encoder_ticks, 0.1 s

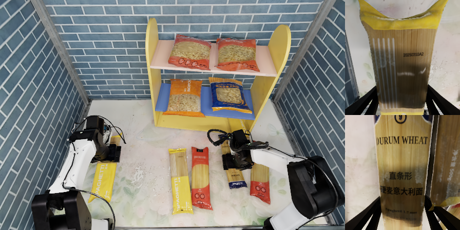R joints 16 94 49 -31 4 13, 302 -226 14, 25 1 -97, 4 -100 0, 75. L joints 6 81 64 -59 2 5, 286 329 127, 24 0 -97, 1 -100 0, 79. Camera -114 59 882, 64 0 -77, -1 -100 -1
2232,3112,2606,1698,2090,2198,75,2114,2969,2774,1379,2067,2105,79

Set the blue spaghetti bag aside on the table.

2232,3107,2616,1668,2092,2201,64,2114,2969,2774,1379,2067,2105,69
